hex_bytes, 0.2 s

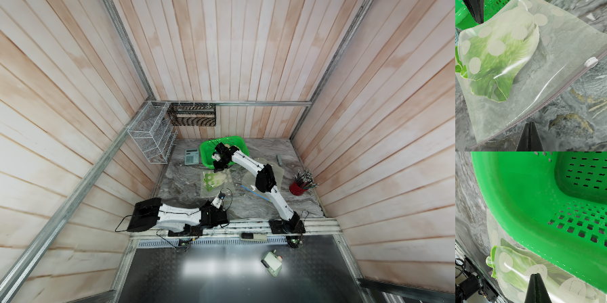R -87 795 468, -54 83 -13, 75 54 38, 0. L -80 823 278, 5 58 81, 83 42 -35, 0. Camera 886, 0 77 63, 100 0 0

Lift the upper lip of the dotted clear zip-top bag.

7F182C8408008087FAFFF800800800800800800FFF
